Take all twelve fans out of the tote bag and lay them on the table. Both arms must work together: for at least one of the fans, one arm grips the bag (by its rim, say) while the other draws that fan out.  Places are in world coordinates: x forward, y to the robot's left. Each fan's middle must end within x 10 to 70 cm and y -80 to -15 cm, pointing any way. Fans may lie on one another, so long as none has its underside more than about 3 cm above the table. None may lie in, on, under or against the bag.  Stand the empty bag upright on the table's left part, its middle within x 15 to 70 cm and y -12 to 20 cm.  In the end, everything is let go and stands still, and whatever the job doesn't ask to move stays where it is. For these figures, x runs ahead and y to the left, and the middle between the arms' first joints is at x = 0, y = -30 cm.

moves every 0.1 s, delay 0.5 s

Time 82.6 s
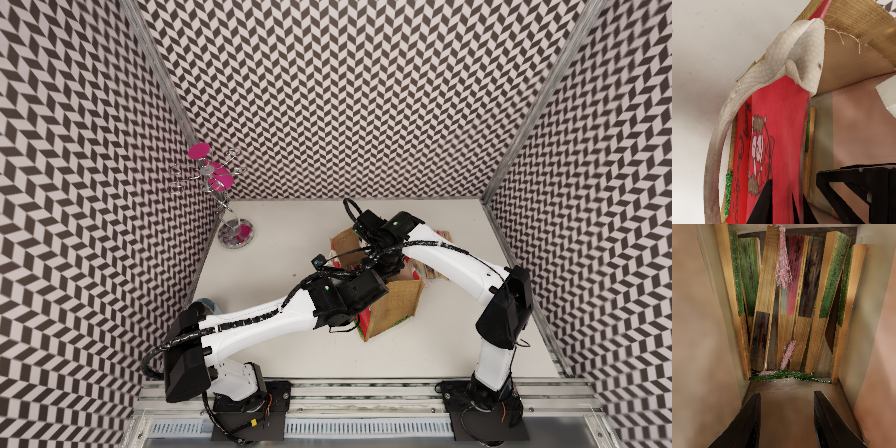C551 R527687350492599507592505539037 L507673343510571570575448542012

R489503505504503504500
R492499503503501503500
R495499501
R497499499
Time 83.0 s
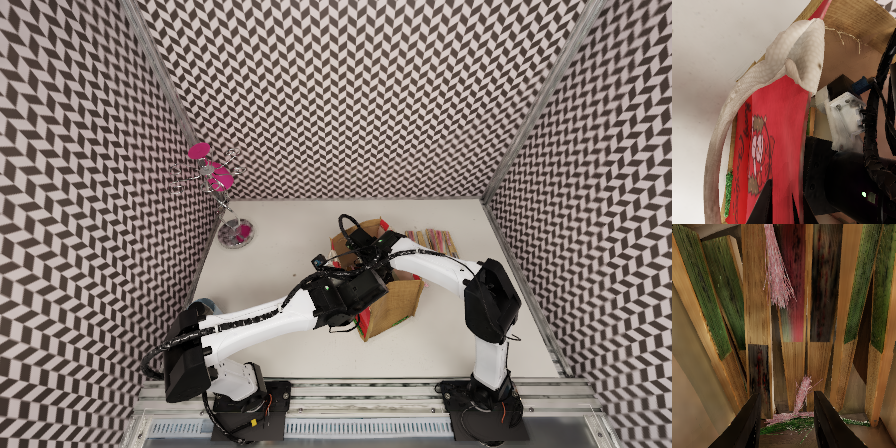C551 R523703352491599508596507526037 L507673343510571570575448542012

R498499498
R498499498
R499498499
R499497500
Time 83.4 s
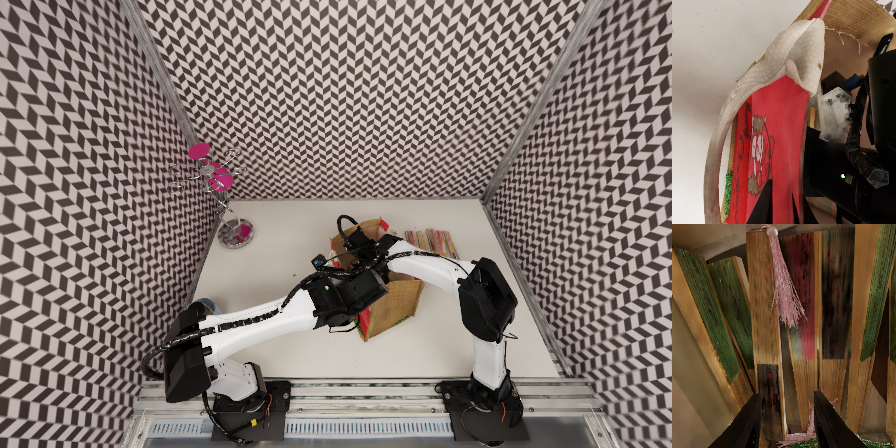C551 R521704354487599510597510523037 L507673343510571570575448542012

R500498501
R500498501
R500498501
R500498500
